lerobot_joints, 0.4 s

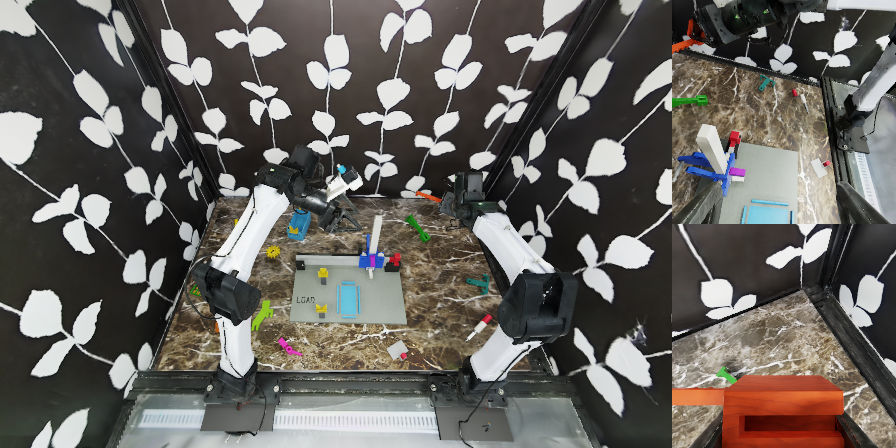R joints 4 99 87 -30 19 20, 488 -333 241, 72 -29 -64, -41 -91 -5, 60. L joints -24 111 127 -78 57 37, 320 12 361, -10 -88 -47, -95 -5 29, 73. Camera -124 59 883, 63 0 -77, 1 -100 1
{"right_j1.pos": 4.3, "right_j2.pos": 99.4, "right_j3.pos": 86.9, "right_j4.pos": -30.0, "right_j5.pos": 19.3, "right_j6.pos": 19.9, "right_grip.pos": 65, "left_j1.pos": -23.7, "left_j2.pos": 110.9, "left_j3.pos": 127.4, "left_j4.pos": -77.7, "left_j5.pos": 57.3, "left_j6.pos": 37.3, "left_grip.pos": 79}

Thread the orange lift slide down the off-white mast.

{"right_j1.pos": 11.1, "right_j2.pos": 89.1, "right_j3.pos": 83.0, "right_j4.pos": -22.0, "right_j5.pos": 17.6, "right_j6.pos": 2.8, "right_grip.pos": 21, "left_j1.pos": -23.7, "left_j2.pos": 110.8, "left_j3.pos": 127.5, "left_j4.pos": -77.8, "left_j5.pos": 57.1, "left_j6.pos": 37.4, "left_grip.pos": 80}
